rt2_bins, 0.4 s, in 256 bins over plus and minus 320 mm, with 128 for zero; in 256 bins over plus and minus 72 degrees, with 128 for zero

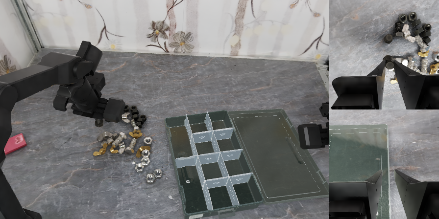R 345 -380 65, 47 24 -85, 23 -96 -14, 22. L 361 236 80, 24 -4 -97, -18 -98 0, 13. Camera -120 2 701, 64 5 -76, 8 -100 0

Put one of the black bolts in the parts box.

0 128 128 128 128 128 128 188 128 128 132 128 128 128 239
